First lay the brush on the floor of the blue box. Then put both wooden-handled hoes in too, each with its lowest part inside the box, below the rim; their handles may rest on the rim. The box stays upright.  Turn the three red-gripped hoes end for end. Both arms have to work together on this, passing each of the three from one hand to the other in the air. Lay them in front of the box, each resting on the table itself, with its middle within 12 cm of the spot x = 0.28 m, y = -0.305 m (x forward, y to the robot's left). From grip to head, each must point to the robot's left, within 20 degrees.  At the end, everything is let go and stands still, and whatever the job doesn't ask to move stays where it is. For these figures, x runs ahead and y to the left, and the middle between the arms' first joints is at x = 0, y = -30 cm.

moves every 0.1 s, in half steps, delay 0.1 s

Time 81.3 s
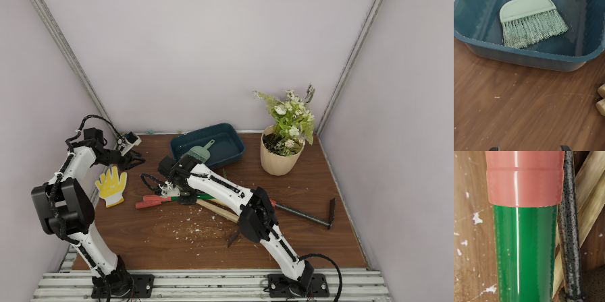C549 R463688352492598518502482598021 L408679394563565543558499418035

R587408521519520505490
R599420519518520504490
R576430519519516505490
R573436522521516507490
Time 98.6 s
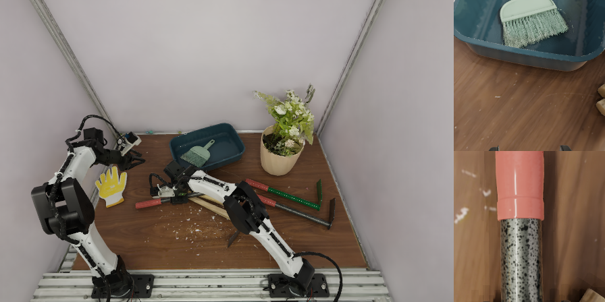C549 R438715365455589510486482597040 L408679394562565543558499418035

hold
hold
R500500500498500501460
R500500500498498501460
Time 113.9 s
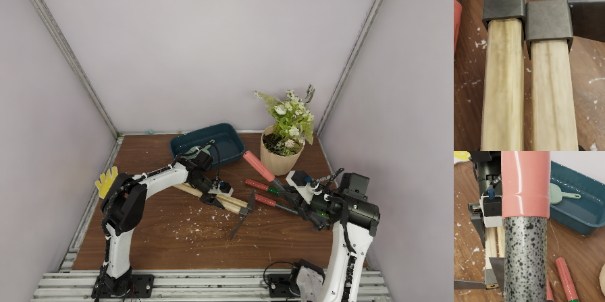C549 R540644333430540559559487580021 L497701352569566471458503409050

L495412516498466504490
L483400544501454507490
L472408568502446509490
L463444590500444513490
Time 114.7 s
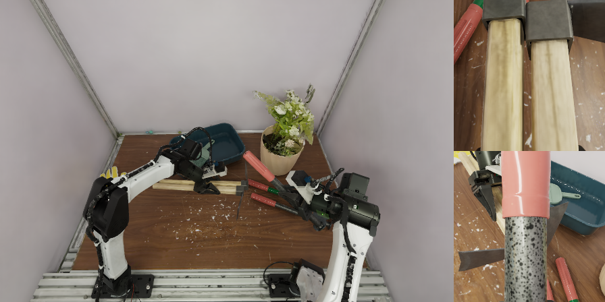C549 R540644333430540559559487580021 L490688362572568490495491401050

L477476597513460510490
L470482605513456510490
L465490614513452513490
L471492606513458513490
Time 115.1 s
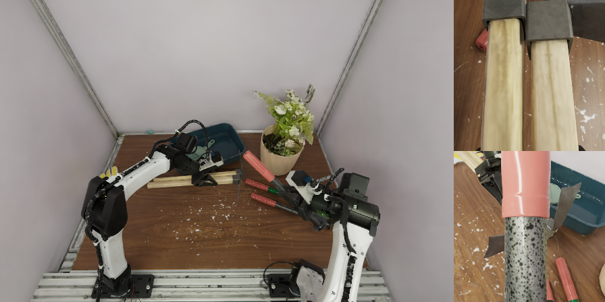C549 R540644333430540559559487580021 L486685371571571501513488401050

L467490617513454513490
L464490622513452513490
L468490609514458512490
L460488615514454515490
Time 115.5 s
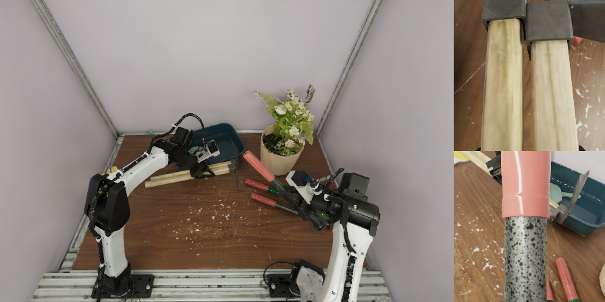C549 R540644333430540559559487580021 L482685381567574511531486406050

L457486620514450515490
L462484611515456513490
L455482618517452515490
L451482622515448516490
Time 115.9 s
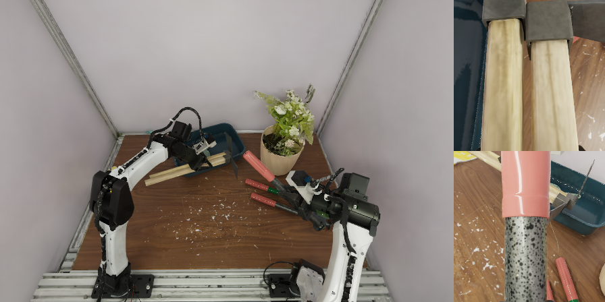C549 R540644333430540559559487580021 L478684391561576520547485413050

L458482612518454516490
L451482619516452518490
L444480623515448519490
L451480612516454518490
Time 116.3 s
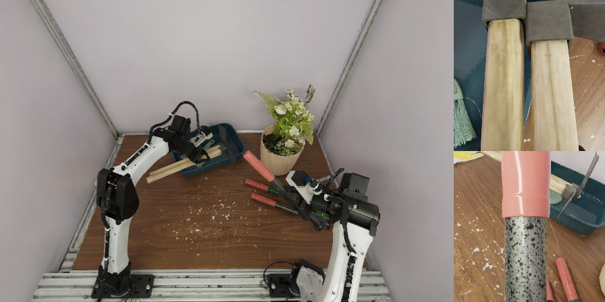C549 R540644333430540559559487580021 L475684401554580527562484423050

L443490616518448519490
L437500615516444520490
L447500605518452519490
L450524595518454519490
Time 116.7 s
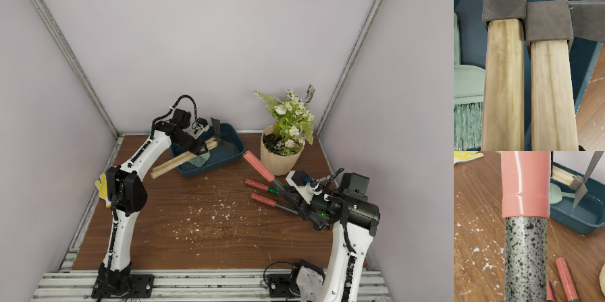C549 R540644333430540559559487580021 L471685412545582534575485436050

L453544583518456519490
L459536575520462520490
L469548575524470517490
L475552572527478515490
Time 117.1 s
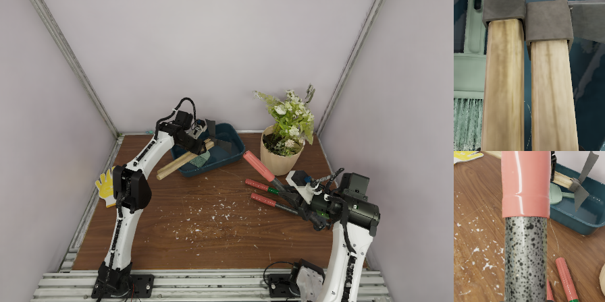C549 R540644333430540559559487580021 L468692416537586536584485448050

L478550573528482513490
L480542572529486515490
L471534563529486521490
L476524564529486518490
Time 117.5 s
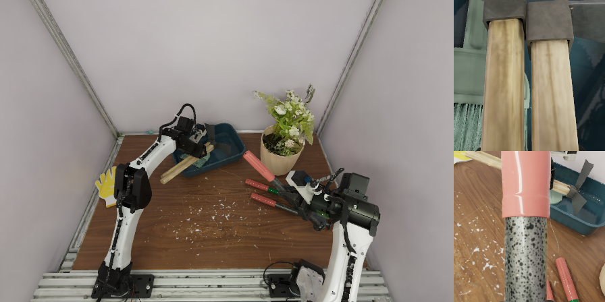C549 R540644333430540559559487580021 L467700417537586536586484451050

L479512567531488517490
L483504569532488515490
L482504568532488515490
L482508565531488514490
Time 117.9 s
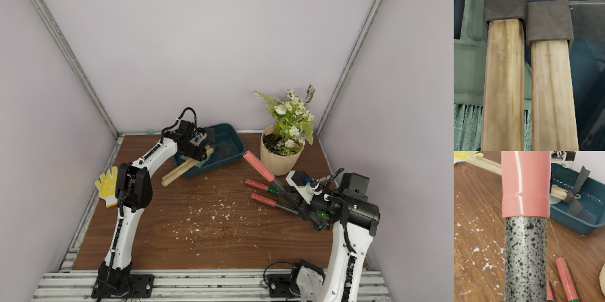C549 R540644333430540559559487580021 L467706418535586536586485451050

L481510563529488515490
L482510562529488515490
L481508560529488515490
L480506559528488516490
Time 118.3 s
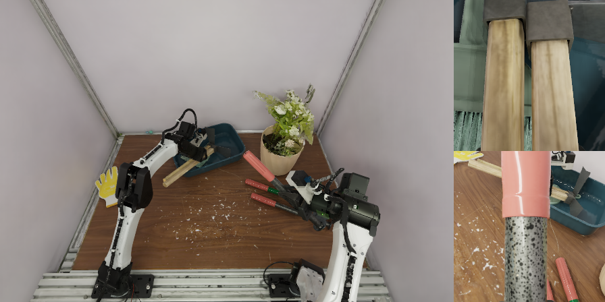C549 R540644333430540559559487580021 L467708419536586537586485451050

L479504554525488516490
L478504553524488517490
L478504553524488517490
L478504553524488517490
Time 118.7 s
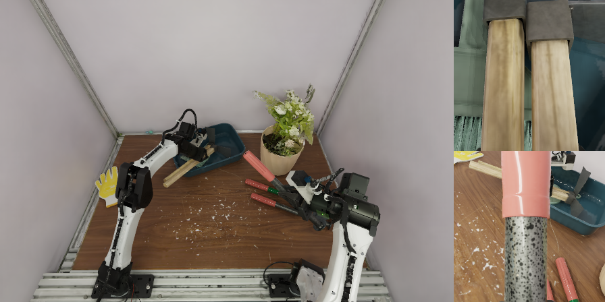C549 R540644333430540559559487580021 L467708419536585538586486451050

L477502548524488517490
L476498541519488515490
L475496532515490513490
L477494526511492511490
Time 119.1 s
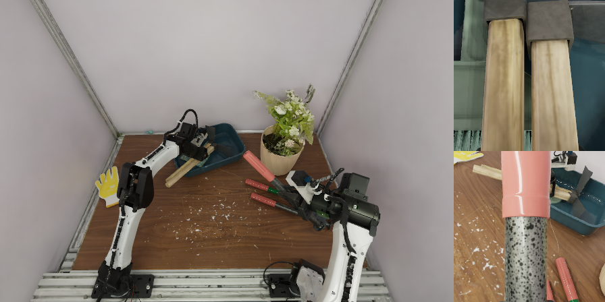C549 R540644333430540559559487580021 L467709423533584544587491452050

L482494519510494510490
L488492514508494507490
L487492513505494503490
L490492510504496502490
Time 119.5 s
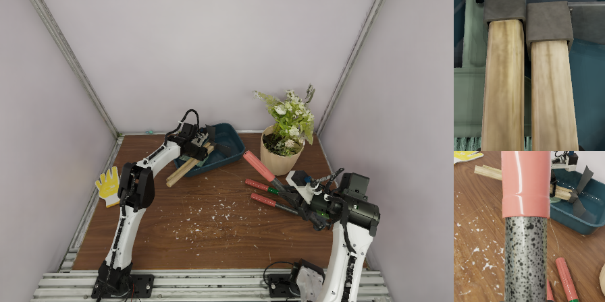C549 R540644333430540559559487580021 L467709424530583546587495452050

L491492507
L492492506
L494492505
L500492503
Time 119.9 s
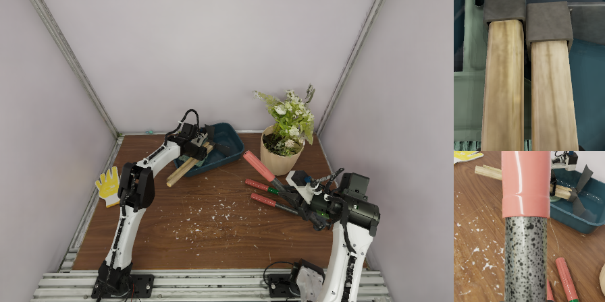C549 R540644333430540559559487580021 L466709425528583548588498453050

L503492500
L507492499
L507492499
L506492498
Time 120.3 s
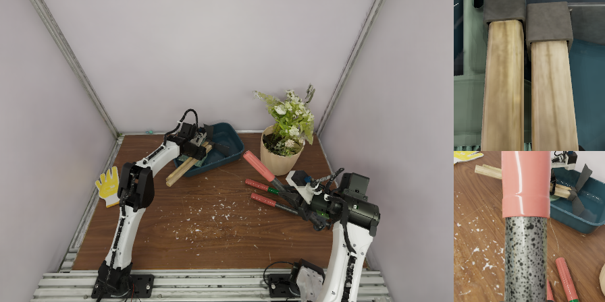C549 R540644333430540559559487580021 L465709425527583548589498454050

L504492499
L504494499
L504494499
L504494499
L504494499
R490498500500498503490 L504494499500500497518
R482494499501494504490 L504494499500500497518
R471492502502492509490 L506480501503500498516
R464488503504490512490 L494490482494500502500
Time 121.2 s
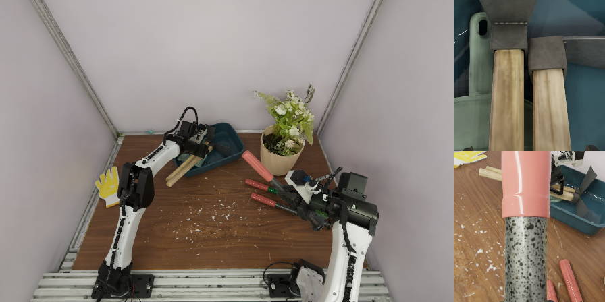C549 R538644333428540557558489581021 L467704429531578554588498453066

R455484504505488516490 L488492469491500505500
R451476505506488518490 L487482467491500505500
R448472508507488522490 L487468464493504501500
R447466511510488523490 L486464463492510496500
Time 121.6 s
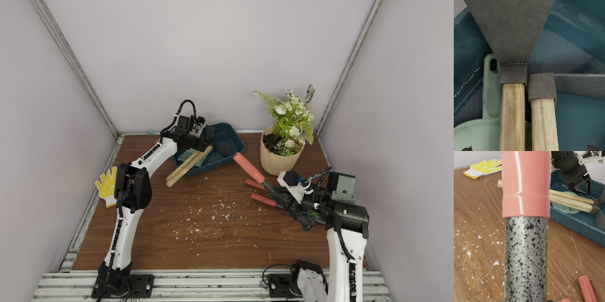C549 R531645332421535550552494585021 L468693431534572560588498452067

R459466512510490520490 L486486463489510499500
R461464515512492519490 L483504442488514497500
R462462517512492519490 L483518420486518498500
R457464513512490519490 L488524403488520497500
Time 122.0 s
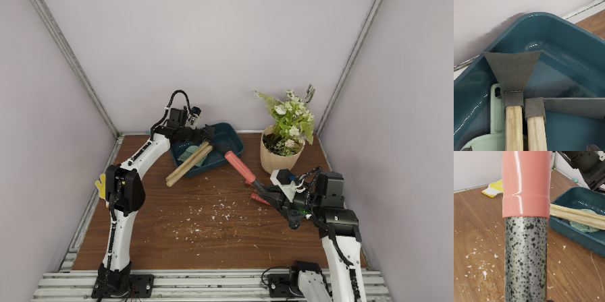C549 R523643332415528544546500589021 L467678429542564564586495449067

R459460512514492517490 L490520399491522495500
R458460515516494518490 L491522398494522492500
R461460515518496516490 L489532395494522492500
R461458518519496518490 L489540395494522492500
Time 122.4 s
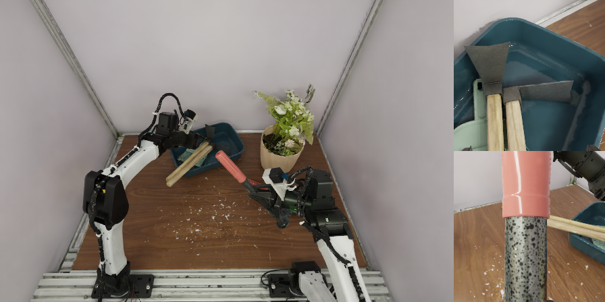C549 R515643332409521536537505593021 L466670416553556563580491440067

R461454518520498520490 L490544393495522491500
R459454519520498520490 L492544395495522491500
R460454521519498521490 L492544395495522491500
R462450522519498521490 L492542395495522491500
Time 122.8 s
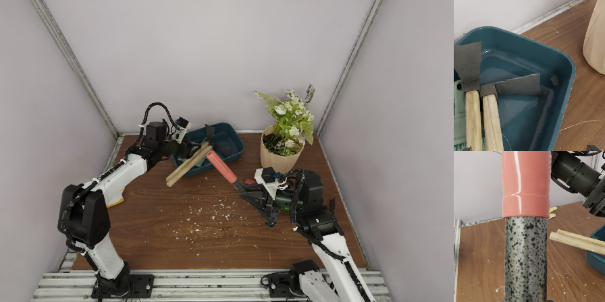C549 R509641331405514529531507595021 L465666404563547562574489433067

R462450522520498522490 L492544395495522491500
R459448519521498524490 L492546395495522491496
R460448516521500524490 L493548397494522492500
R461444515521500527490 L493550397493522491500
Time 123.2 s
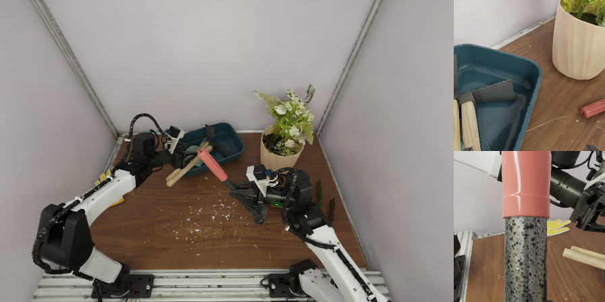C549 R500641332402506521522510597021 L464659388574533558564490424064

R462442517521500527490 L493550397491522492500
R462442517522500528490 L493552397490520490500
R463440514522500528490 L492552399487520490500
R463440511521502530490 L494552401487520490500
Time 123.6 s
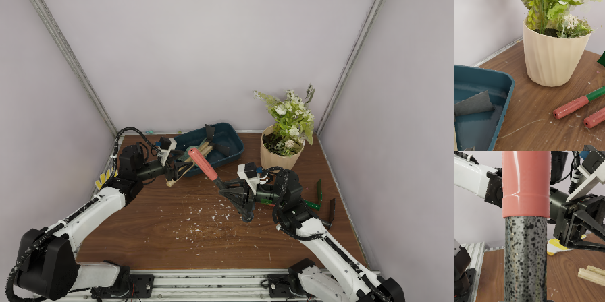C549 R492639333401499514514511598021 L463654373582520553555494417063

R463438511522502531490 L493552404487520490500
R464438513520502532490 L493554404484520490500
R467438513520502532490 L495554405484520490500
R467436513519502534490 L494554408484520490500
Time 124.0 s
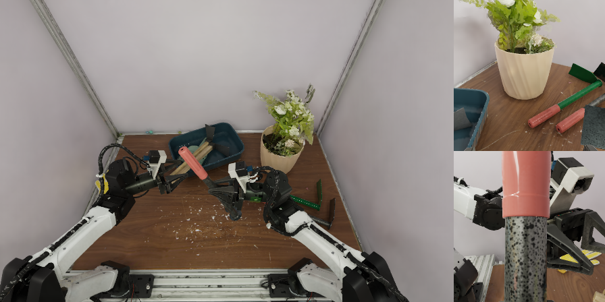C549 R485638333401491507506511599021 L461649358589508545546497411063

R469432509520502535490 L495554410481520489500
R468426507520502535490 L498554413481520489500
R469420509520502538490 L500552416481520489500
R476414508521504537490 L503554432478516492500
